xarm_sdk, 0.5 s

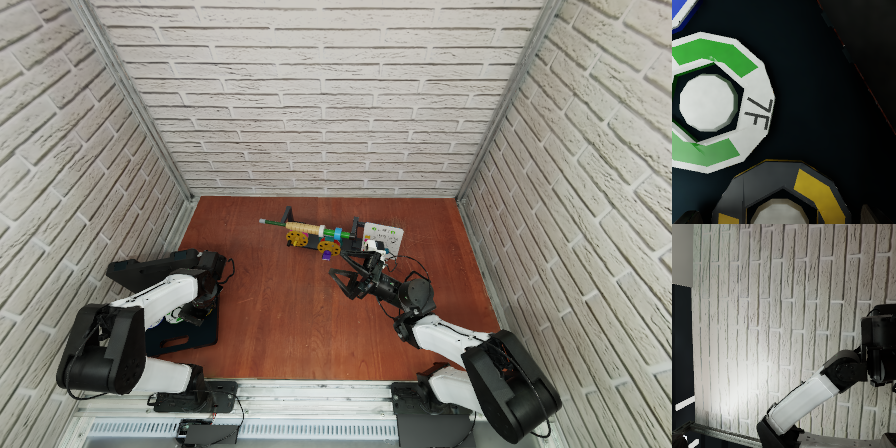R 236 -66 295, 35 89 29, 5 29 -96, 93. L 237 361 47, 14 45 -88, 96 -28 1, 77. Camera -112 -58 881, 63 0 -78, 1 -100 0
right.set_servo_cartesian([236.5, -65.5, 295.0, -73.3, 3.4, -20.3])
right.set_gripper_position(846)
left.set_servo_cartesian([237.4, 360.6, 46.7, 179.0, -27.9, 74.2])
left.set_gripper_position(699)

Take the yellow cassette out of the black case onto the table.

right.set_servo_cartesian([236.4, -65.5, 295.2, -73.2, 3.4, -20.2])
right.set_gripper_position(850)
left.set_servo_cartesian([236.5, 360.3, 35.9, 179.6, -27.9, 74.1])
left.set_gripper_position(705)
